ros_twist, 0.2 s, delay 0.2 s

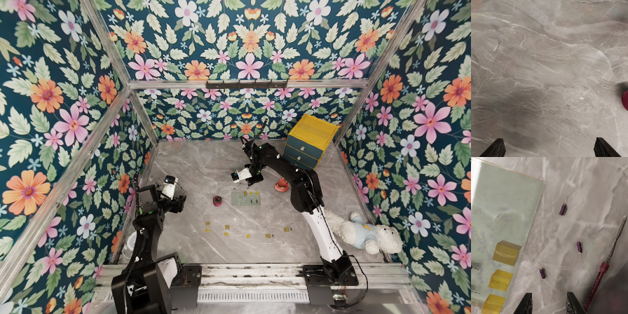R 407 -2 53, -6 25 -97, 95 32 3, 27. L 294 329 125, 73 -20 -65, -26 -97 1, 70. Camera -113 62 906, 63 0 -78, 0 -100 -1

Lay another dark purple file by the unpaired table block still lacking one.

right_twist: {linear: {x: 0.006, y: -0.004, z: -0.009}, angular: {x: 0.00, y: 0.00, z: 0.00}}
right_gripper: {position: 0.026}
left_twist: {linear: {x: 0.000, y: 0.000, z: 0.000}, angular: {x: 0.00, y: 0.00, z: 0.00}}
left_gripper: {position: 0.070}
